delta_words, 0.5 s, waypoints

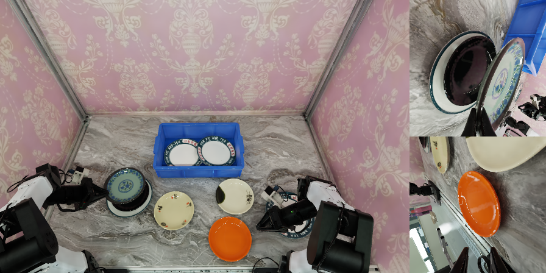R 185 801 261, -75 65 -13, 64 76 11, 26. L -366 790 380, 63 69 36, 60 -73 34, 6. Camera 887, 0 78 63, 100 1 0

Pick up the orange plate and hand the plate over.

R left 13 down 59 away 8 tipaway 2 open 1 L right 5 down 39 away 2 tipaway 2 tipleft 1 close 6
